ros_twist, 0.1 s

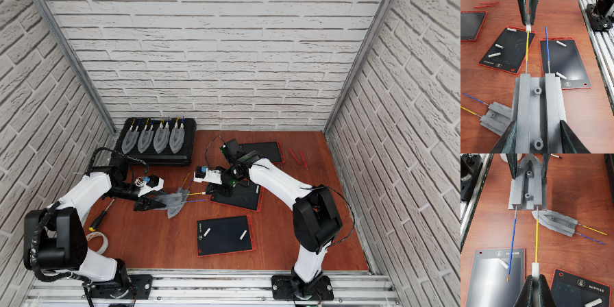R 282 16 174, -7 69 -72, 100 8 -1, 5. L 256 183 155, 5 -82 -58, -100 -7 2, 42. Camera -134 -58 910, 63 0 -78, 0 -100 1

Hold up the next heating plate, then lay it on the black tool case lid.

right_twist: {linear: {x: -0.003, y: 0.099, z: -0.018}, angular: {x: -0.02, y: 0.00, z: -0.04}}
right_gripper: {position: 0.000}
left_twist: {linear: {x: 0.000, y: 0.005, z: -0.003}, angular: {x: 0.02, y: 0.02, z: 0.02}}
left_gripper: {position: 0.000}
